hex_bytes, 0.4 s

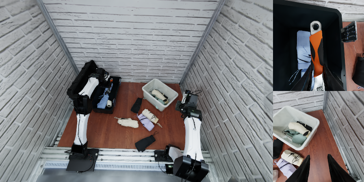R 348 665 410, 20 73 66, 96 -1 -28, 45. L -250 796 696, 26 88 40, 96 -20 -17, 24. Camera 915, 2 78 63, 100 -3 0

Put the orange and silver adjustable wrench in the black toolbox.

8008008008008008008446A17DDAE37FB6E27B1FFF
